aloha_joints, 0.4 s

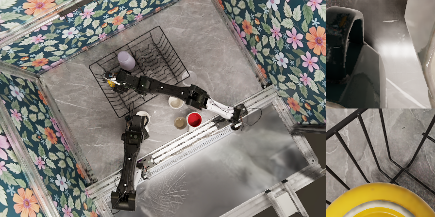R joints 45 147 130 -22 0 0, 486 172 98, 55 55 -63, 70 -71 -1, 81. L joints -34 74 54 -71 -1 -35, 161 199 102, -1 4 -100, 0 -100 -4, 40. Camera 170 44 1216, 5 -2 -100, -48 -87 0
[-0.597, 1.290, 0.936, -1.232, -0.014, -0.619, 0.42, 0.786, 2.563, 2.277, -0.385, 0.003, -0.001, 0.85]

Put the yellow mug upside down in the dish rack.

[-0.592, 1.292, 0.897, -1.175, 0.005, -0.609, 0.00, 0.779, 2.578, 2.287, -0.395, -0.016, 0.011, 0.98]
